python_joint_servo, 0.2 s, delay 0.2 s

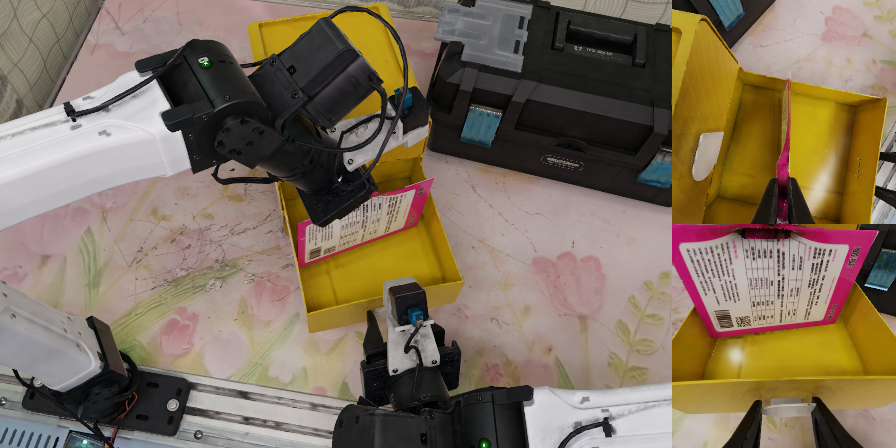R joints 98 76 36 -20 63 58, 113 -31 123, 84 34 -41, 37 -93 -1, 38. L joints -52 82 80 -56 1 6, 219 24 216, 29 -43 -86, -84 -55 0, 9. Camera -107 0 744, 47 7 -88, 16 -99 1
right.servo_j([1.705, 1.322, 0.627, -0.352, 1.094, 1.004])
right.gripper.move(0.038)
left.servo_j([-0.902, 1.438, 1.388, -0.977, 0.014, 0.099])
left.gripper.move(0.009)

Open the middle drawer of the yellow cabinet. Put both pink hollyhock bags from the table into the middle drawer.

right.servo_j([1.703, 1.330, 0.633, -0.372, 1.086, 1.005])
right.gripper.move(0.000)
left.servo_j([-0.939, 1.374, 1.219, -0.809, 0.101, 0.221])
left.gripper.move(0.005)
